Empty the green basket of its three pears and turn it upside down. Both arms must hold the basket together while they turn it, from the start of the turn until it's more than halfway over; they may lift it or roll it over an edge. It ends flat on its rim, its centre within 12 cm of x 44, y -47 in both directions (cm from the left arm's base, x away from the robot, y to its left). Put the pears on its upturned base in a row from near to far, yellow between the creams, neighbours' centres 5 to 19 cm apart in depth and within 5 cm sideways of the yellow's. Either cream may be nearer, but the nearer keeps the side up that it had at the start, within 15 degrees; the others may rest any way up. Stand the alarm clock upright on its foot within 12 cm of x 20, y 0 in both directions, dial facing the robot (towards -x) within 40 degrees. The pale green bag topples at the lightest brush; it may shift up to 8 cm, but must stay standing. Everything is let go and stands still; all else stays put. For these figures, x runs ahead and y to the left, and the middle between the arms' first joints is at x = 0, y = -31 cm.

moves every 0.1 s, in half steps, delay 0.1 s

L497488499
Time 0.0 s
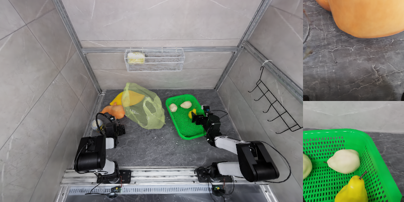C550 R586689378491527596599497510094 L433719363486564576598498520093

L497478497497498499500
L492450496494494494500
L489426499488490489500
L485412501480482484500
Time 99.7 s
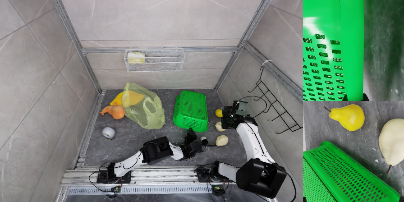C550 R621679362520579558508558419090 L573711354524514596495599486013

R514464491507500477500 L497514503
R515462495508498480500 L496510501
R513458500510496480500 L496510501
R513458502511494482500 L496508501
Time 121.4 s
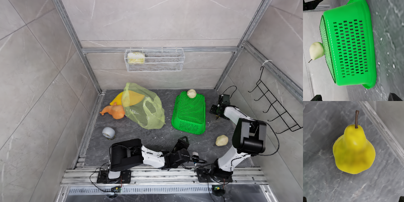C550 R633702384543580542582484445090 L554699327550539577478592468067

R504484507510500499500
R502484506508500499500
R502484506508500499500
R503484503508500499500
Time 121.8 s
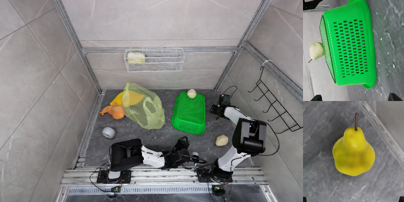C550 R634702384543579542582484445090 L554699327550539577478592468067

R503486503508500499500
R503484503506500500500
R501484504506500500500
R501486504
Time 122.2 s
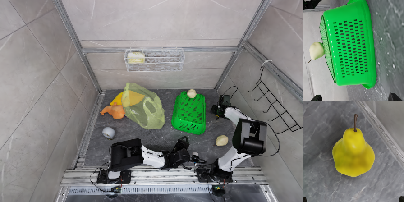C550 R634701384543579544582486445090 L554699327550539577478592468067

R501492502
hold
hold
hold
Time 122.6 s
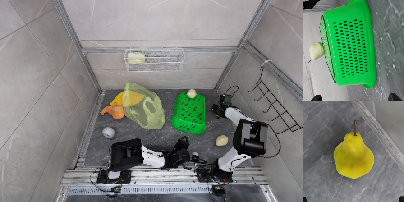C550 R634700384543578546582487445090 L554699327550539577478592468067

R510516511
R520532523
R530552534
R533568542
R524554539
R520538540
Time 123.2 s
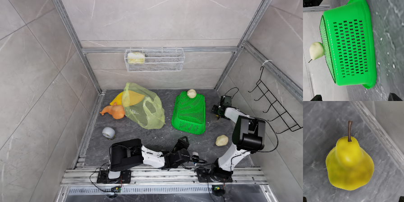C550 R639709387543579543582486444090 L554699327550539577478592468067

R520528540
R522530539
R519534532
R513532525
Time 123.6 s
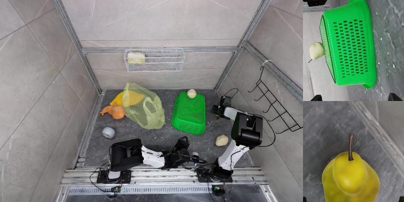C550 R642712391544578545582486444090 L554699327550539577478592468067

R510526524
R510524524
R512524523
R511528520
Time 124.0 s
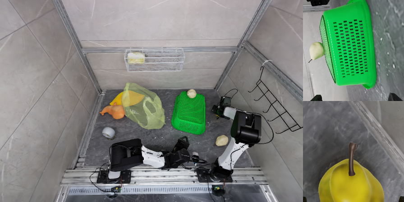C550 R643714393543578546582487444090 L554699327550539577478592468067

R511528520
R507524515
R504520513
R504516511
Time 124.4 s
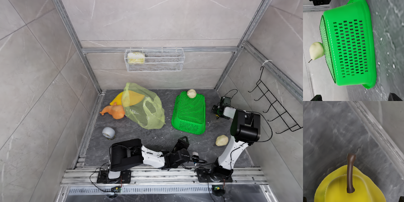C550 R644716394544578546582487445090 L554699327550539577478592468067

R501516510
R501516510
R503518509
R503516508
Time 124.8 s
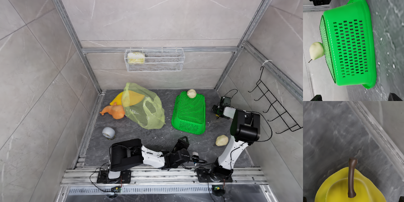C550 R644716395543578546582487445090 L554699327550539577478592468067

R501510502
hold
hold
hold
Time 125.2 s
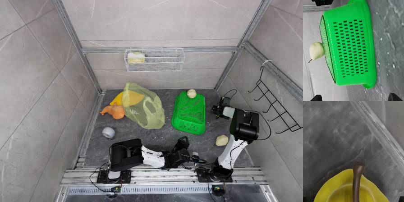C550 R644718395543578545582486445090 L554699327550539577478592468067

R501498502500500500495
R500498500500500500495
R500500500500500500492
R499502498498500501492
R499502498498500501492
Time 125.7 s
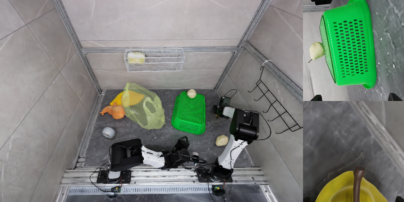C550 R644717396543578545582487445080 L554699327550539577478592468067

R499502498500500500492
R499502498498500501492
R499502496498500501492
R499502496498500501492
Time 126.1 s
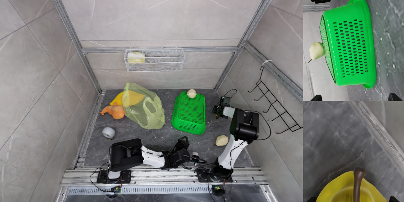C550 R644717396543578546582487445069 L554699327550539577478592468067

R499502496498500501492
R499502498498500501492
R499502498498500501492
R499502498498500501492
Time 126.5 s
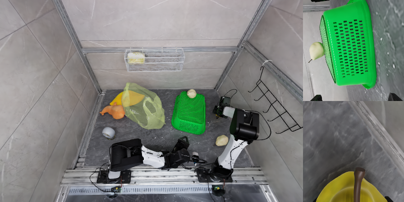C550 R644717396543578546582487445060 L554699327550539577478592468067

R499502498500500500492
R499502498500500500495
R499502498500500500506
hold
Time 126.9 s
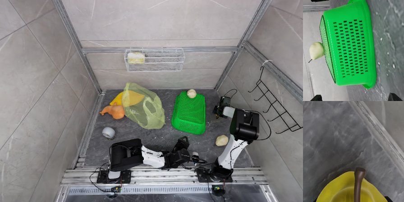C550 R644717396543578545582487445060 L554699327550539577478592468067

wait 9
R496492499
R489480499
R479450501
R467420503
R457382504
R448348513
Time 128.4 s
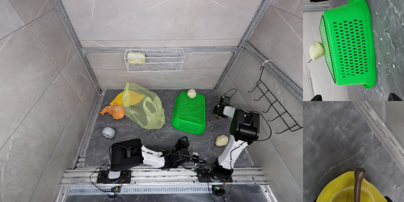C550 R641714395542580543583486446060 L554699327550539577478592468067

R441340513507504496500
R434352505503506497500
R425394496499506498500
R418428489496506499500
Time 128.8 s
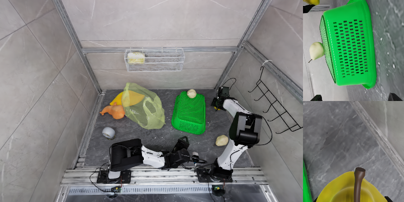C550 R629692400541578547584487447060 L554699327550539577478592468067

R426450487496508499500
R425456491499508498500
R425456498503510497500
R421460503505510496500
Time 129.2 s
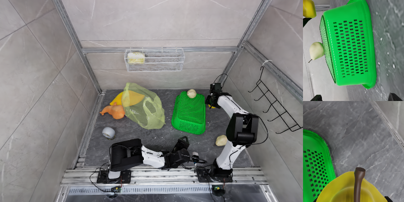C550 R618690399541580545584486448060 L554699327550539577478592468067

R415464505505510496500
R416470507505510496500
R420480506501510496500
R421486503499510496500
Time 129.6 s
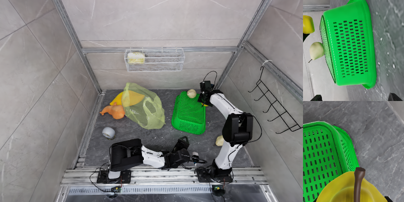C550 R602686401541579546584487448060 L554699327550539577478592468067

R421484503501510496500
R422482501501510496500
R451484498501510496500
R461492496501510496500
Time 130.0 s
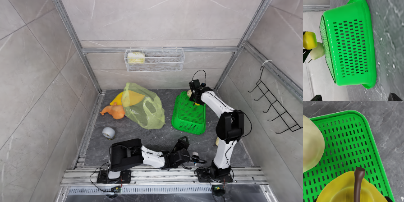C550 R588686403540579546584488448060 L554699327550539577478592468067

R469500496500510494500
R468502498502508493500
R470498499502506493500
R478500499503504495500
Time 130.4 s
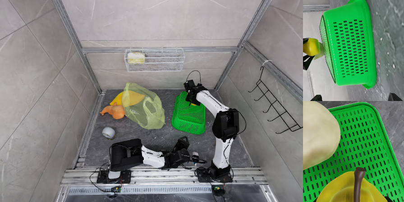C550 R583688403541580544583487446060 L554699327550539577478592468067

R490502501503506495500
R496504501504506494500
R494508502504504494500
R492510503504504494500
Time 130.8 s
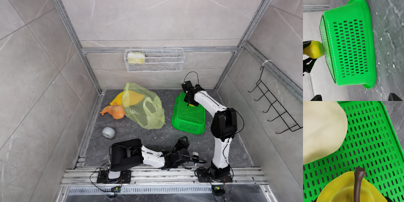C550 R582689403542580544583487445060 L554699327550539577478592468067

R494514502502502493500
R496514501502502493500
R498514501502502493500
R497508499502504493500
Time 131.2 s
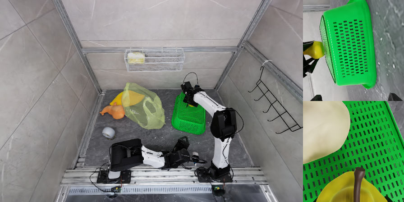C550 R582692403542580544583487445060 L554699327550539577478592468067

R498502501503504495500
R498500501503502495500
R498500501503502495500
R497500499503502495500
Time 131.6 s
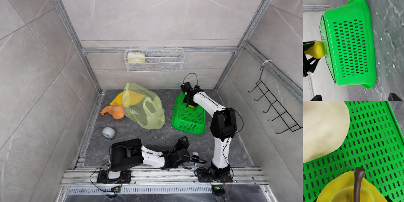C550 R582692403542579544583487445060 L554699327550539577478592468067

R497500499503502495500
hold
hold
hold
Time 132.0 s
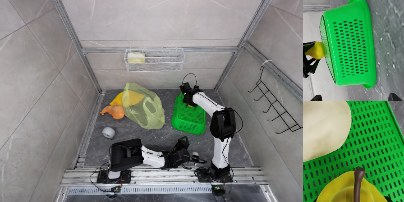C550 R581692403544578545582486444060 L554699327550539577478592468067

hold
hold
hold
R500500500500500500531
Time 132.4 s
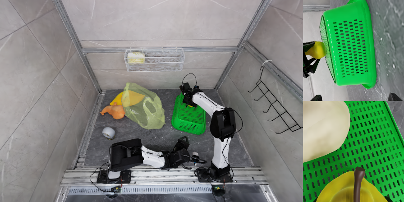C550 R581692403544578545582486444066 L554699327550539577478592468067

R500500500498500501531
R500500500498500501519
hold
hold
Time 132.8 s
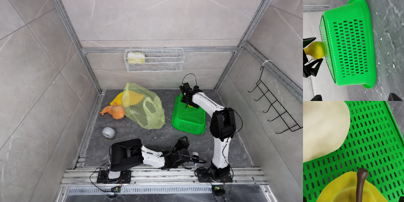C550 R581692403544578545582485444090 L554699327550539577478592468067

hold
R497484497
R494474496
R489448487
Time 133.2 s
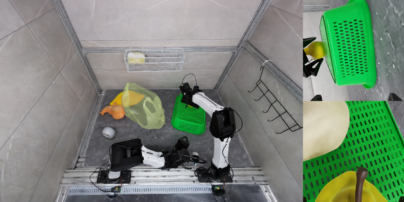C550 R581692403545578544582485444090 L554699327550539577478592468067

R485428475
R494422449500502500500
R506418429503504501500
R527430411504506501500
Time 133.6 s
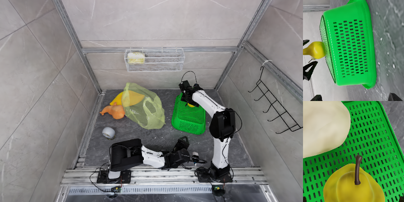C550 R579685399544579543582485444090 L554699327550539577478592468067

R543442403507508502500
R549460408507508502500
R550474416505508503500
R547482421507508502500
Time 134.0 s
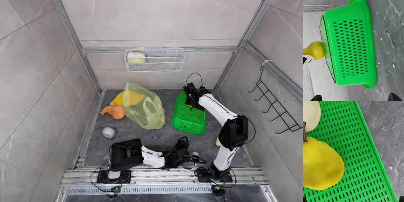C550 R585679384545579542580485442090 L554699327550539577478592468067

R550482424509510503500
R552480423512510504500
R553478425512510504500
R551480426512508504500
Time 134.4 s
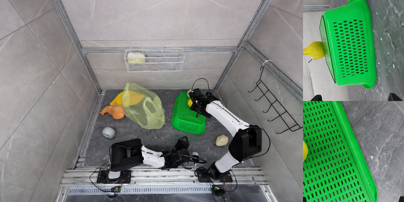C550 R592679371546579541578486439090 L554699327550539577478592468067

R551484426510508505500
R549488425510508505500
R548488423508508504500
R545492421508506504500
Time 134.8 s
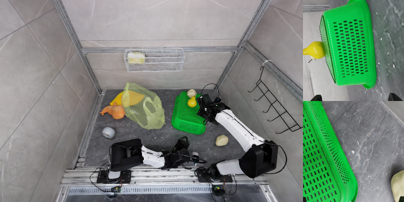C550 R601677357547578542574490434090 L554699327550539577478592468067

R546496417506506504500
R545502415501506504500
R542518418501504504500
R539534421499502504500
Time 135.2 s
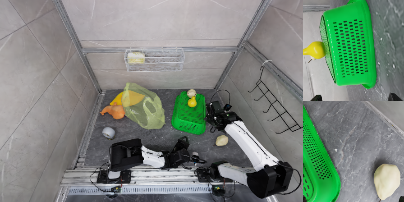C550 R609677345549577541570493429090 L554699327550539577478592468067

R530540433497502505500
R521550451
R515562463504500505500
R514570466504500505500
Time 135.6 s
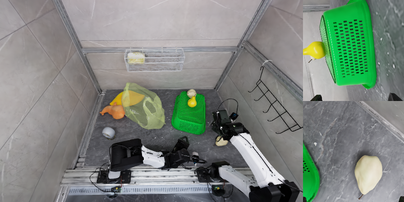C550 R614686335550578538568491427090 L554699327550539577478592468067

R507546483506500506500
R504532494510498505500
R504530499510498505500
R504536492508498506500
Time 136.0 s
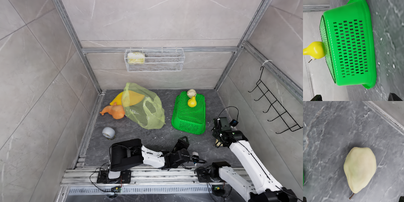C550 R616692332550578537567492426090 L554699327550539577478592468067

R502530493508498506500
R499524498508498506500
R500518500508498504500
R501518502508498504500
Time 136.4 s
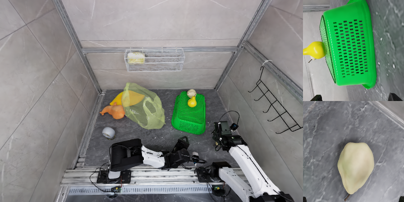C550 R617697330550578537566494425090 L554699327550539577478592468067

R500516500508498504500
R500518500506498504500
R500516500506496504500
R499512503506496504500
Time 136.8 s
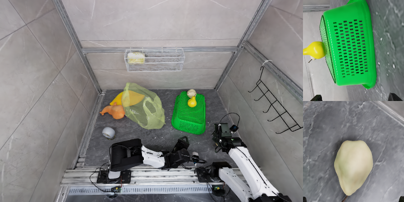C550 R618699329550578538565495424090 L554699327550539577478592468067

R497506503506496504500
R494502506505496503500
R496502506505496503500
R496502506505496503500
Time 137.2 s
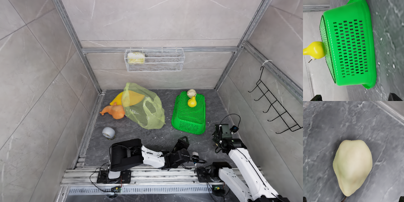C550 R618700328550578538565495424090 L554699327550539577478592468067

R496502506505496503500
R495502504505496503500
R497502503
hold
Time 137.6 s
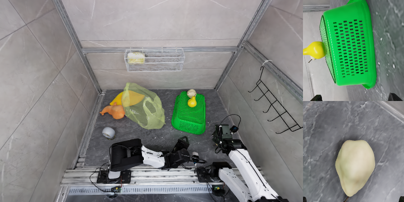C550 R617700329548577541567498425090 L554699327550539577478592468067

hold
hold
hold
hold
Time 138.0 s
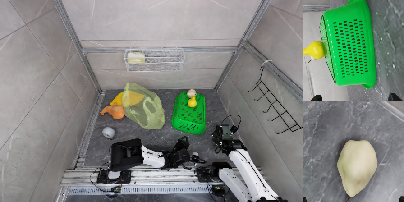C550 R618700329548577541567498426090 L554699327550539577478592468067

R515524508
R530548515
R526542514
R522538527
R518526540506492500500
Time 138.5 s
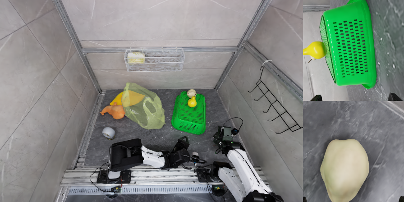C550 R622707329549579538565496424090 L554699327550539577478592468067

R522532541506494500500
R518526534506496498500
R514516535508494497500
R511510532510496499500
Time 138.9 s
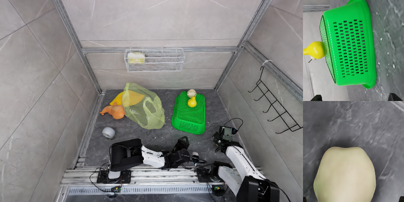C550 R625714332548579537566495425090 L554699327550539577478592468067

R512508530508496499500
R510510524506498500500
R509510520
R508510518
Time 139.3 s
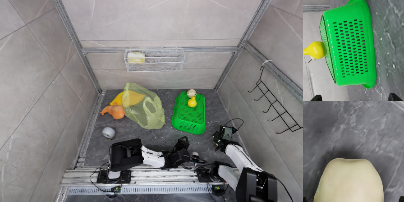C550 R627716335548579538566496425090 L554699327550539577478592468067

R508510516
R507508515
R504502513
R501500510
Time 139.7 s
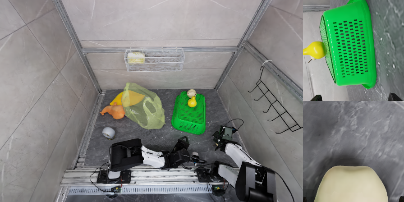C550 R628718336548579539566497425090 L554699327550539577478592468067

R501498508
R499500504
hold
hold
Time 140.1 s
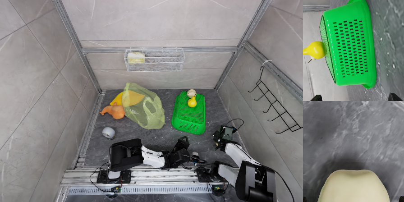C550 R628718337548578540566497425090 L554699327550539577478592468067

R499500503500498500495
R500500500500500500495
R500500500500500500492
R500500500500500500492
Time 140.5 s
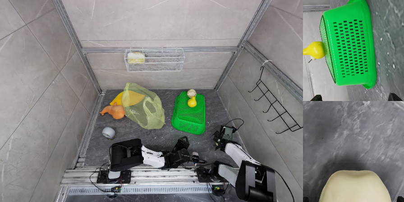C550 R628718337548578540567497425084 L554699327550539577478592468067

R500500500500500500492
R500500500500500500492
R500500500500500500492
R500500500500500500492
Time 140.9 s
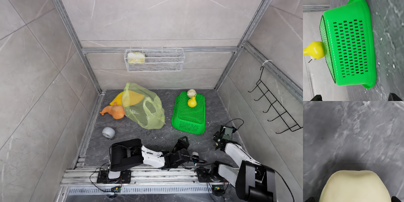C550 R628718337548578540567497425072 L554699327550539577478592468067

R500500500500500500492
R500500500500500500492
R500500500500500500492
R500500500500500500492
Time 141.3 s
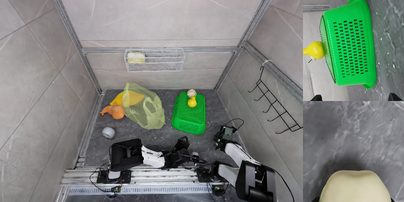C550 R628718337548578540567497425061 L554699327550539577478592468067

R500500500500500500492
R500500500500500500492
R500500500500500500495
R500500500500500500495
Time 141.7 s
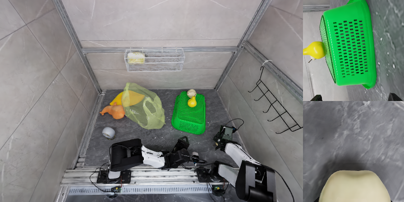C550 R628718337548578540567497425059 L554699327550539577478592468067

R500500500500500500506
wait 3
R497490503
R494478506
R484446514
R477416520
